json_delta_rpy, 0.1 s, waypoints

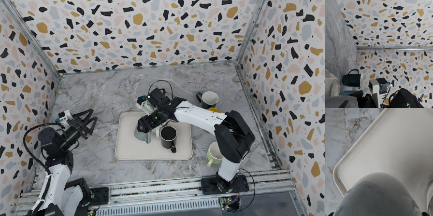R 266 25 132, 10 58 -81, 63 -66 -40, 77. L 278 235 234, 78 -63 -3, 3 0 100, 55. Camera -171 -40 943, 54 -2 -84, -8 -100 -2

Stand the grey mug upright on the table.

{"right": {"position": {"x": 15.7, "y": -17.0, "z": 58.6}, "rotation": {"roll": 20.8, "pitch": 10.4, "yaw": -5.2}, "grip": 0.39}, "left": {"position": {"x": 2.7, "y": -44.7, "z": 2.2}, "rotation": {"roll": 1.2, "pitch": -1.0, "yaw": -6.9}}}
